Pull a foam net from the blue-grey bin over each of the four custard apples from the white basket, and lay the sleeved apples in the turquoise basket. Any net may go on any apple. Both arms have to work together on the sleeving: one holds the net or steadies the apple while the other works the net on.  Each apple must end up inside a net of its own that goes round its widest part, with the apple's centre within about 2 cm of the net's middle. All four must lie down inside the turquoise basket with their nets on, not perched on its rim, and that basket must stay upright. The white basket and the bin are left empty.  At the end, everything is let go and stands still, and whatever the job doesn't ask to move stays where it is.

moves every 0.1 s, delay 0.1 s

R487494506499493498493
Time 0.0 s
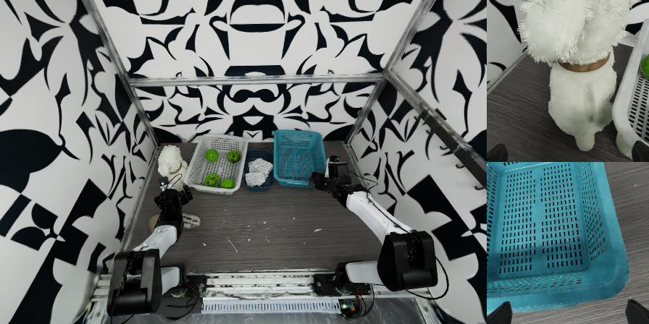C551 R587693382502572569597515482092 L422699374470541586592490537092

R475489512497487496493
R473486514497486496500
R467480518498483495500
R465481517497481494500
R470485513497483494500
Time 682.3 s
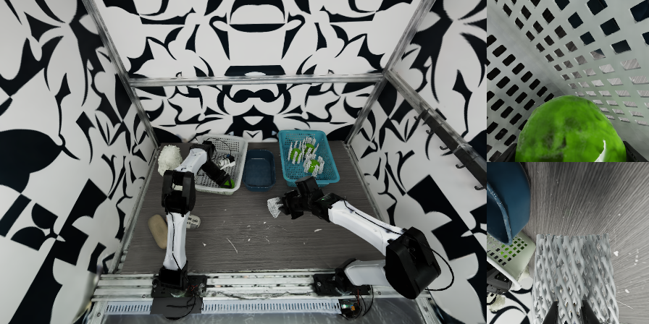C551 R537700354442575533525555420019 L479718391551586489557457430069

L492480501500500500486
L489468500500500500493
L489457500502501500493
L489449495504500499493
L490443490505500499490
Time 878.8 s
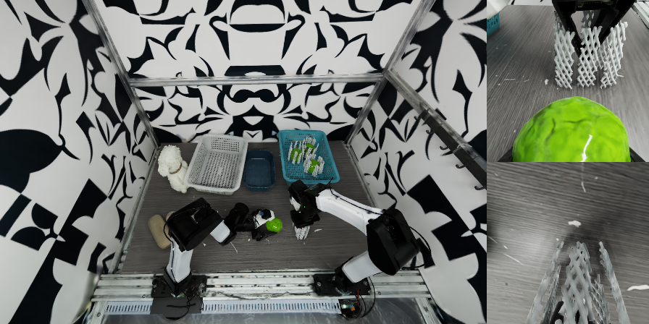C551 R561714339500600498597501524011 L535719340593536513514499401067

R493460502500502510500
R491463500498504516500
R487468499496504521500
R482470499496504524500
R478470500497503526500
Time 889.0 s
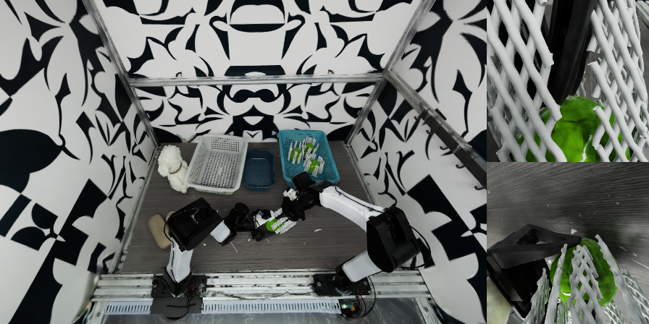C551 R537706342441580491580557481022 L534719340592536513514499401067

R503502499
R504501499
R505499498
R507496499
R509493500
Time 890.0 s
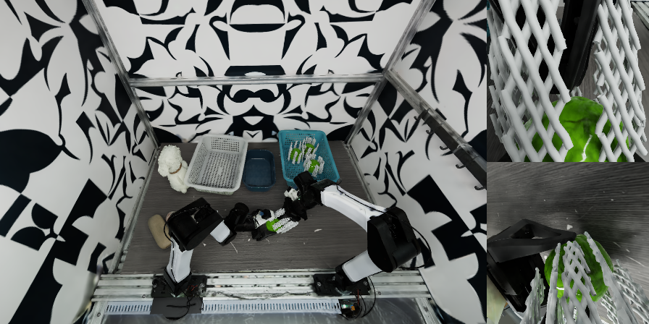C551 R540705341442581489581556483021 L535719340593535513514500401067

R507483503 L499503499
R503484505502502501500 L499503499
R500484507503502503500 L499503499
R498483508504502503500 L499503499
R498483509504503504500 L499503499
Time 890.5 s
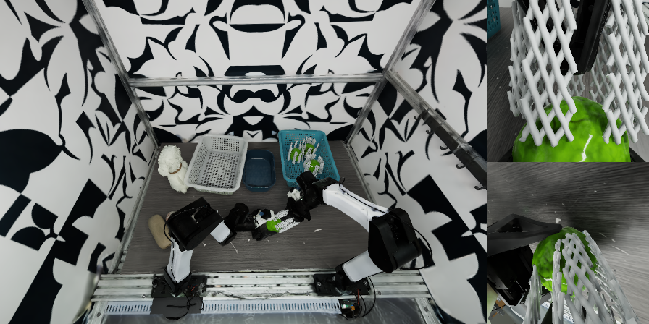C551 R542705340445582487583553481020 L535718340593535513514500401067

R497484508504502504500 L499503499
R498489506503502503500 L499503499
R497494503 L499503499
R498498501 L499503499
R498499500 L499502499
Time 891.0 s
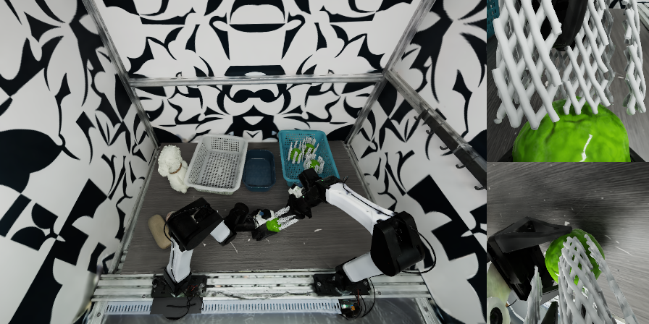C551 R542701342443581491581555482020 L535719340593535513514500401067

R498499500 L499502499
hold
hold
hold
hold
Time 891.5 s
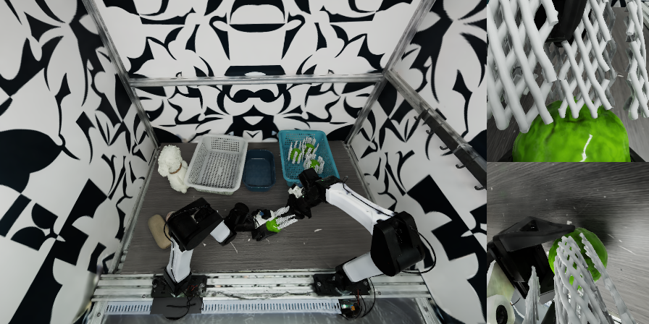C551 R542701342442581491581556481020 L535719340593535513514499401067

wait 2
R504498500501497500500
R508495500503495500500
R513497498506491501500 L500503500
R515500495507488501500 L500506500
R512502493506489500500 L500506500
R510506490505489500500 L500507500
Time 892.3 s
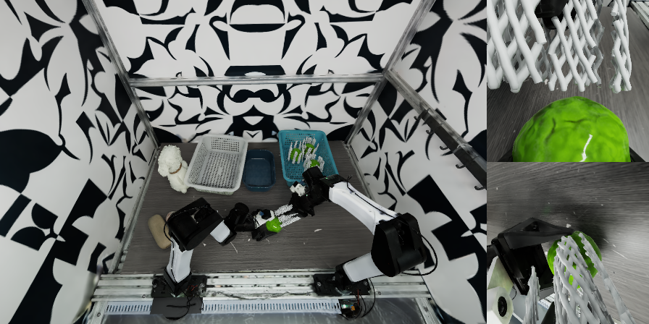C551 R545699344441581493581558491020 L535719340593535513514499401067

R509509488503490500500 L500509500
R510511487503490499500 L500510500
R510511487502491499500 L500510500
R508509489501493499500 L500508500
R506508490500495499500 L500509500
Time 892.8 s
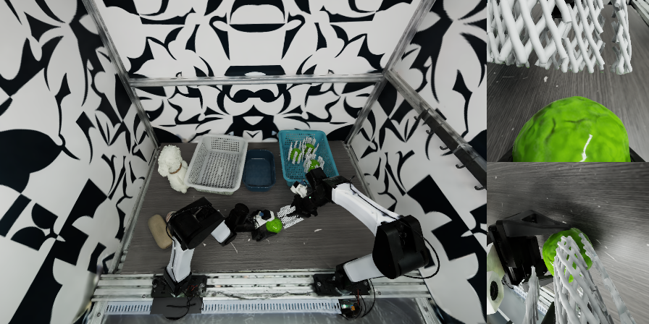C551 R548700343441581493581559502020 L535721340593536513514499401067

R504507491499496499500 L500511500
R503507490498497499500 L500511500
R503507491498498499500 L500508500
R503507491497498499500 L500504500
R503505492 L500504500
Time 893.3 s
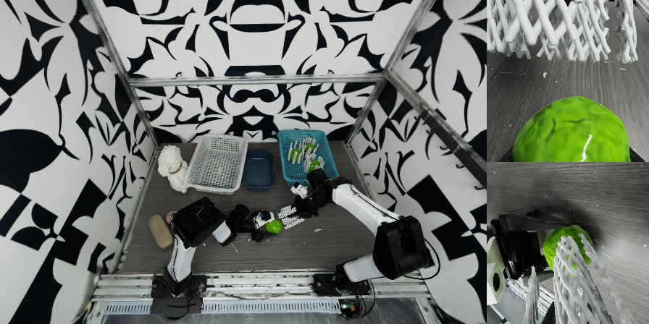C551 R548701342442581492581559504020 L535722340593536513514499401067

R502503495 L500504500
R501502497 L500504500
R501501499 L500504500
R500501500 L499503500
hold
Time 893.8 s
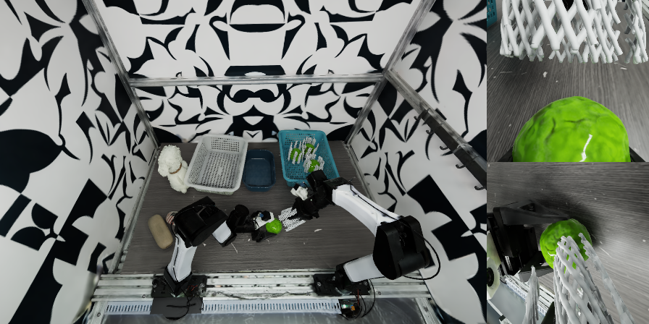C551 R549702341442581491581558504020 L535723340593535513514500401067

hold
hold
hold
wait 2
L500502500500500501522
L500502500500500501521
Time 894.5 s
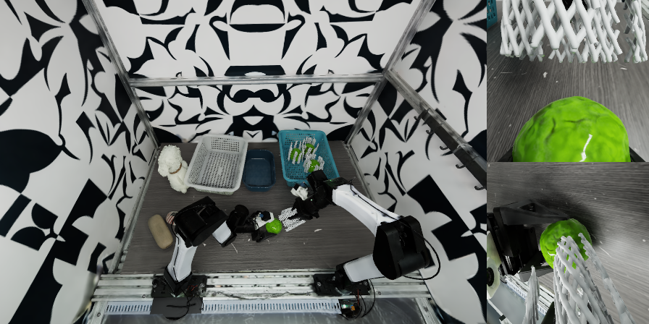C551 R549702341442581491581559504020 L535723340593535513514500401072

L500502500500500501515
hold
hold
hold
hold
hold
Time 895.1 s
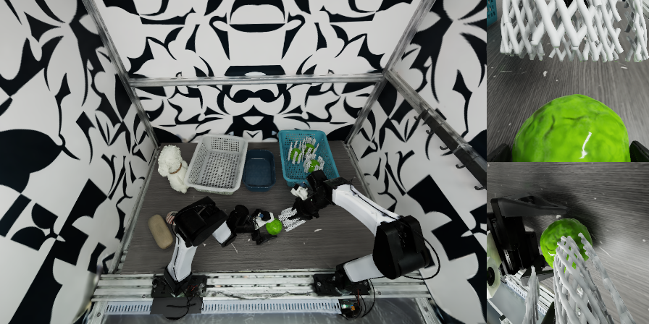C551 R549702341442581490581559504020 L534723340592536513514499401087

hold
hold
L500485500
L499471500
L499458500
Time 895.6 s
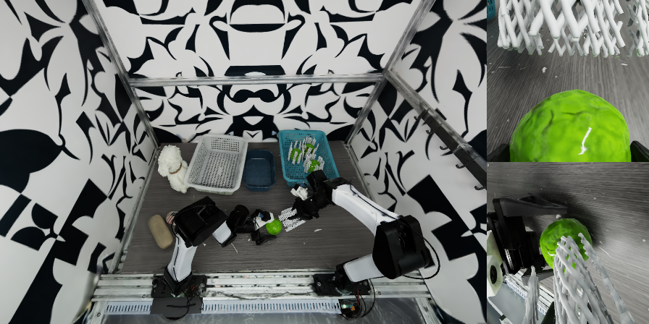C551 R549702341442581490581559504020 L534721339592537513514498401087

L499449501
L499454500
L499461500
L499463500
L499462500
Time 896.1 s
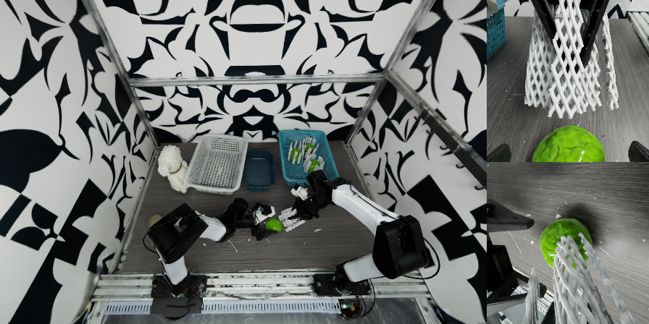C551 R549702341442581490581558504020 L534705339592536513514500401087

L500472500
L500482501
L500491501
L500491501
L501488502
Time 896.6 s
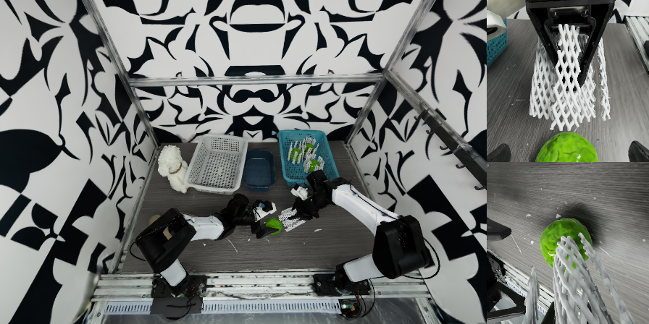C551 R549702341442581490581558504020 L533703339591538512514498401087

L502487502502500497500
L502486502502500497500
L502487502502500497500
L502491502
L501496501
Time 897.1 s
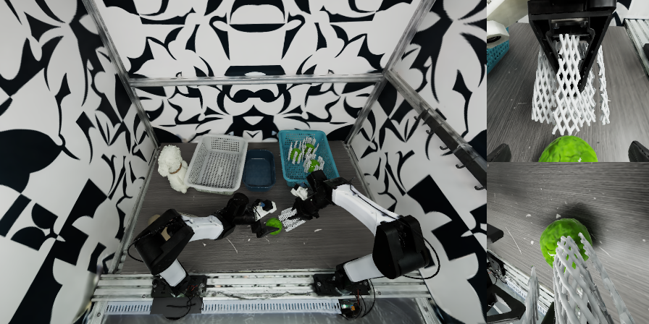C551 R549702341442581490581558504020 L534699340592536513514500401087

hold
hold
hold
L500501500500500500460
L500501500500500500460
L500500500500500500469
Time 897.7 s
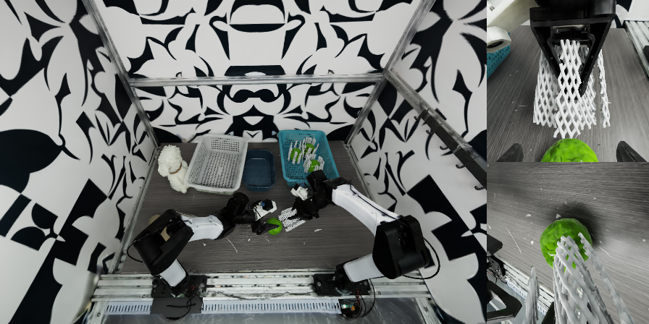C551 R549702341442581490581558504020 L534699340592536513514500401046

L500500500500500500490
L500500500500500500495
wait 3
L506502501
L512504502
L512504502
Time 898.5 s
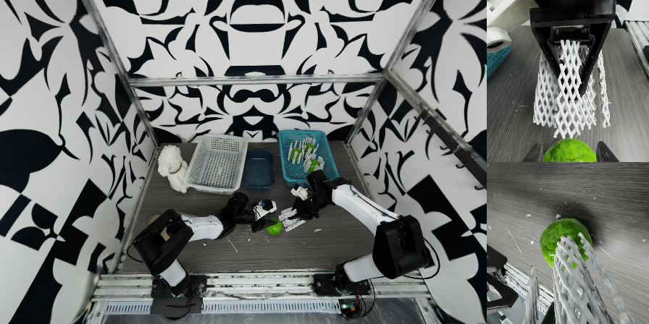C551 R549702341442581490581559504020 L534699340593535513514500401039

L513507503
L512509501
L514509500
L511508500
L510507500
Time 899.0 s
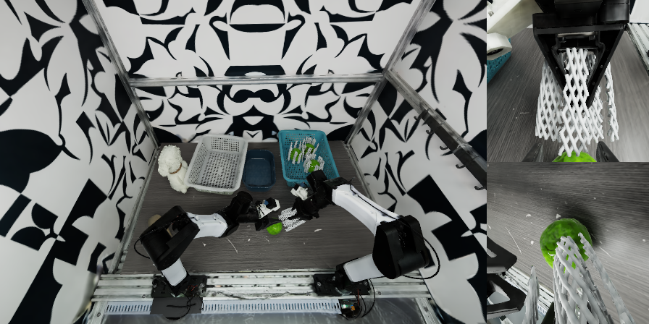C551 R549702341442581490581559504020 L538700342593535513514500401039

L511507501
L512508501
L510509500
L507508499
L505507499
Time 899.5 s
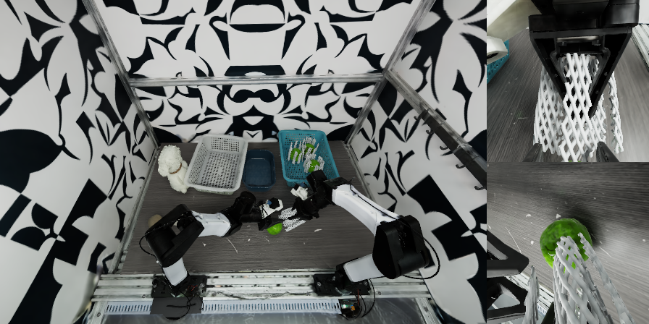C551 R549702341442581490581559504020 L540700342593535514515500401039

L505506499
L504506499
L504507499
L503506499
L502504500
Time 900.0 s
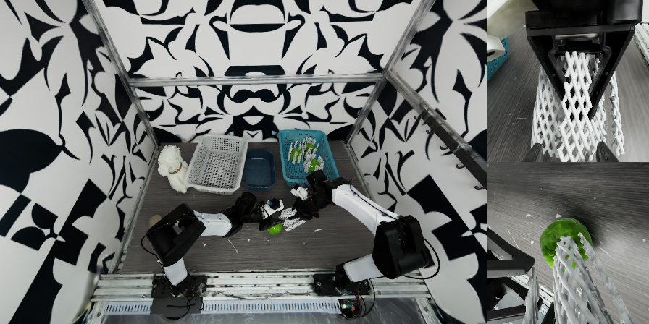C551 R549702341442581490581559504020 L541702342592536514515500401039

hold
hold
hold
L500500499500501500495
L500500499500501500495
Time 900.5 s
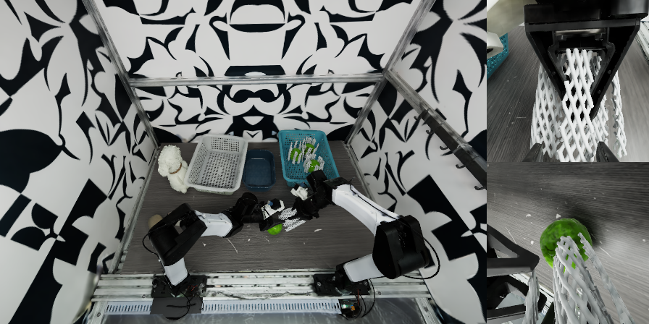C551 R549702341442581490581559504020 L542702342592536514515500401035

L500500499500501500494
L500500499500501500494
L500501499500501500494
L500501499500501500494
L500500499500501500494
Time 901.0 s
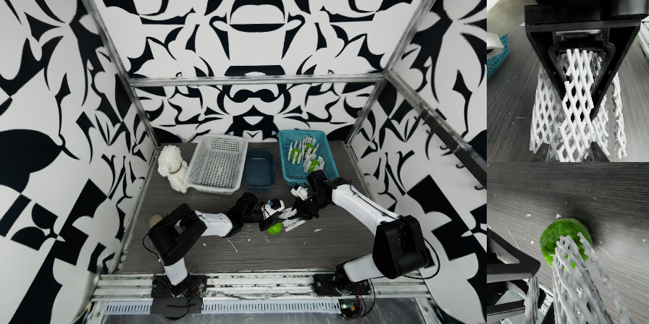C551 R549702341442581490581559504020 L542702342592536514515500401026

L500499499500501500494
L500499499500500500494
L500499499500500500494
L499500500500500500494
L499500501500499500494
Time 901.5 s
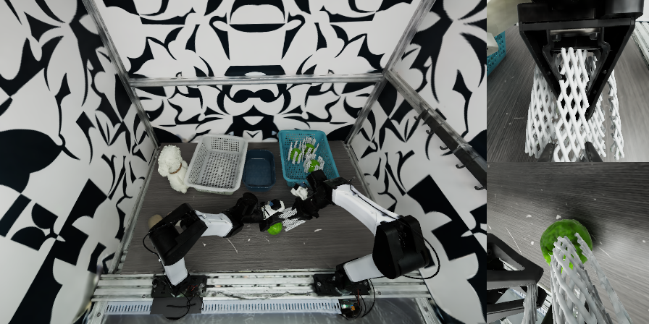C551 R549702341442581491581559504020 L542702341592536513514499401020

L499500502500499500495
L499500502500499500495
L499500502500499500507
hold
hold
hold
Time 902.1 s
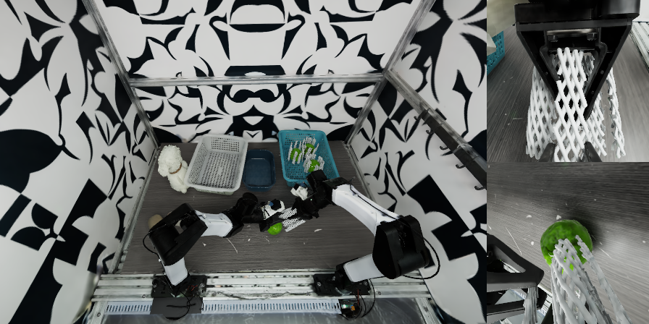C551 R549702341442581491581559504020 L542702341593536512514499401019

R502497500
R503494500
R505490500
R506486501
R507482501
R507480500 L499502500
R507478501 L499503499
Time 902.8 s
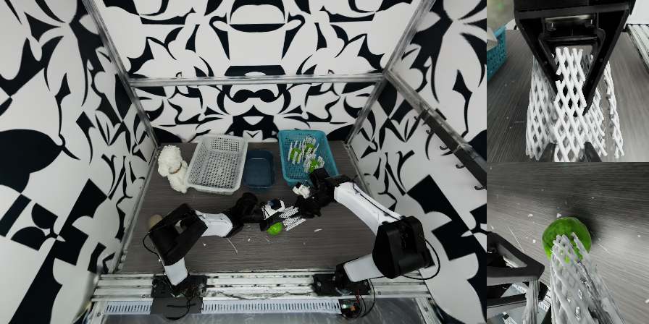C551 R551698341442581490581558502020 L543700342593534513514501401019

R507477500 L498505498
R508476500502498501500 L498507497498500503500
R508476500503498501500 L498506498498500502500
R508478501503498501500 L498504498
R507479501503498501500
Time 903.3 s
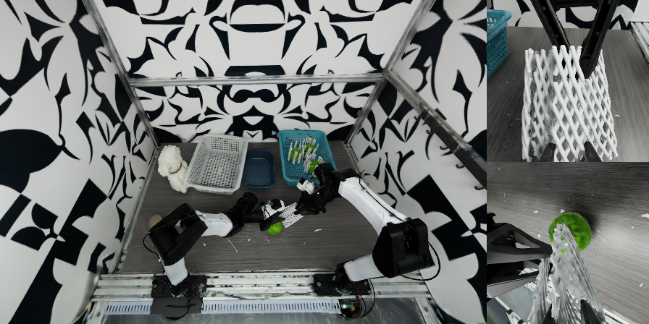C551 R554691342442581490581558502020 L542702342592536514515499401019

R506481501503498501500
R506484500 L500499498
R504489499
R502493499
R501496499 L501498499
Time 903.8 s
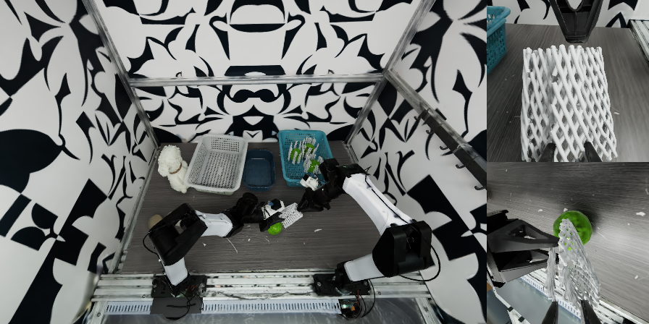C551 R555687342442581490581558503020 L542703342592537513515499401019

R500496500 L501497500
R500496501 L501496500
R500496501 L501497500
R500496501 L501498499
R500496501 L501498499
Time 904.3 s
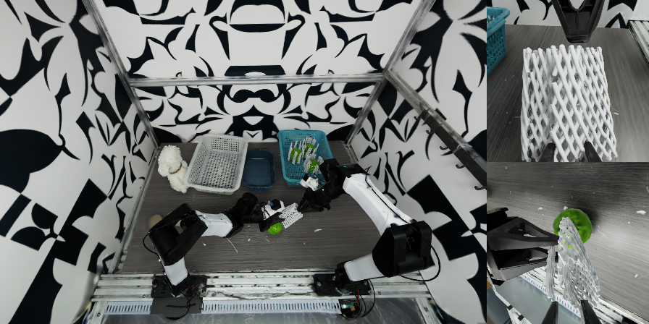C551 R555687342442581490581558504020 L542702341592536513514500401019

R500497501
R500497500
hold
hold
hold
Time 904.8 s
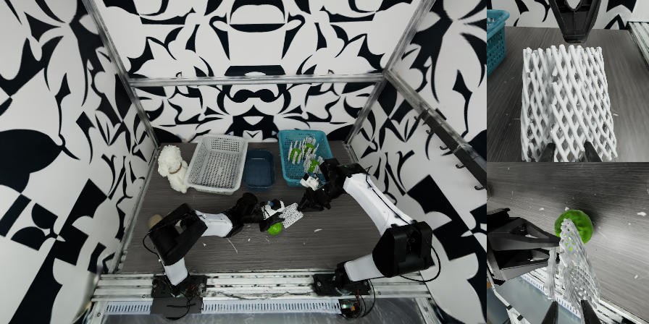C551 R555686342442581490581559505020 L542702341593536513514500401019

hold
hold
hold
R501501501502497500480
R502502503505493501480
R503502504507490501494
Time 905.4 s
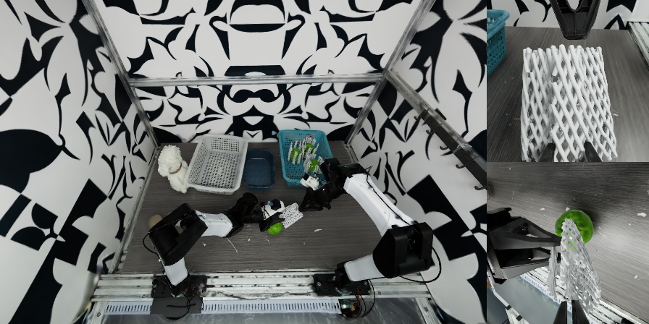C551 R556686343442581491580559509000 L542702341593536513514500401019

R503503504508488501500
R503504504508487501500
R503506504508486501500
R503507504507486501500
R502507505507486501500
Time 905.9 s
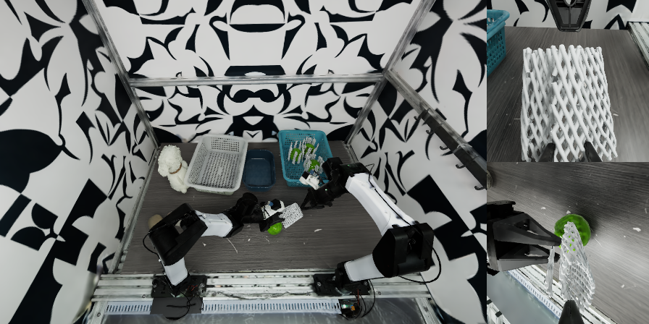C551 R557685344442581492577558528000 L542702341593536513514500401019

R501507503504490500500
R500506502502494500500
R500506501500497500500
R500506501
R500506501
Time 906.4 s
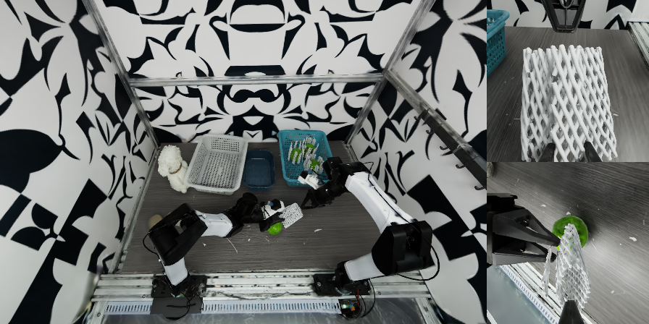C551 R557686344442581492574557535000 L542702341593536513514500401019

R500506501
R500505501
R500504501
R500503500
hold
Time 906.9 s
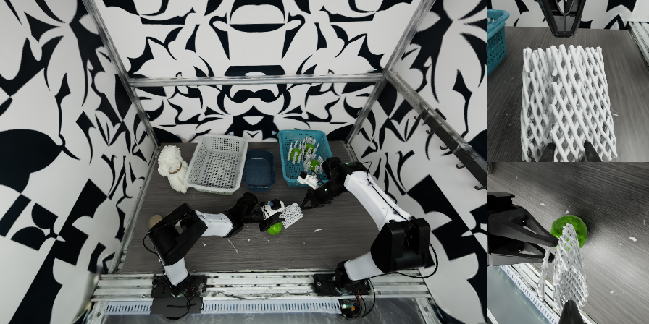C551 R557687345442581491574557535000 L542702341593536513514500401019

hold
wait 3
R498504499
R496507498
R493511498
R491512498
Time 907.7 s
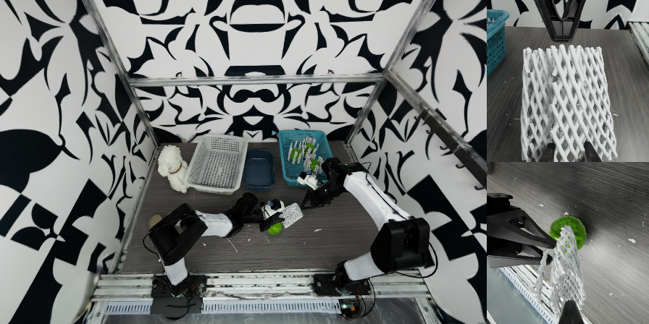C551 R557689345442581491574557535000 L542702341593536513514500401019

R489513498
R487513499
R488513500
R489512500
R492509501
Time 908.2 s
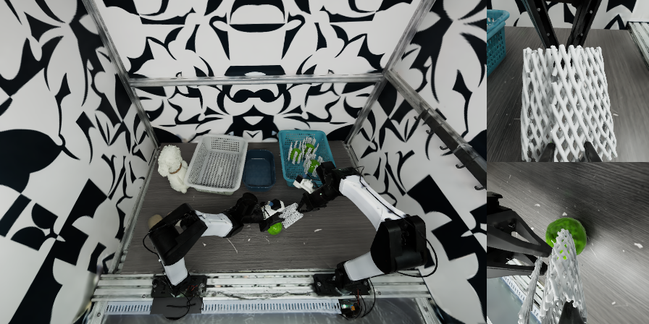C551 R554695344442581490574557535000 L542702341592536513514499401019

R493508500
R493507500
R493507499
R493508499
R493509499
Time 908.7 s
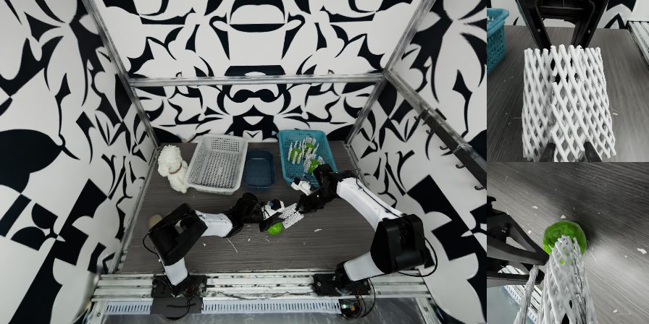C551 R552697344442581491574557534000 L542702341592536513514499401019

R495508499
R495506499
R495506499
R495505498
R496505497
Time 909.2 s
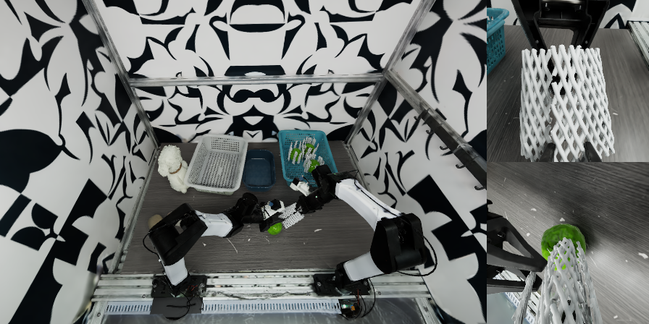C551 R552698345441581492574557535000 L542702341592536513514499401019

R497504497
R497504497
R497503497
R497503497
R498503497
